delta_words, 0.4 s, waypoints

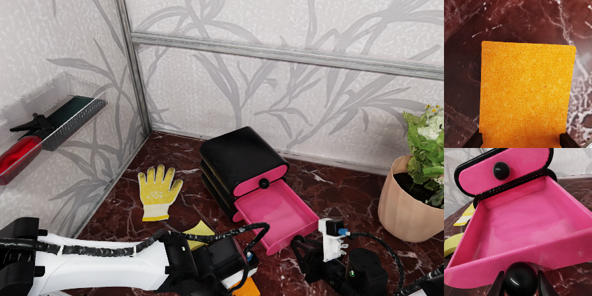R 196 671 393, -50 26 82, 85 33 41, 31. L 2 699 277, 30 94 17, 49 0 -87, 58. Camera 760, 0 66 75, 100 0 0

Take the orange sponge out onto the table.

R left 1 tipaway 0 close 31 L right 5 down 24 away 1 tipaway 1 ccw 1 tipright 1 close 5
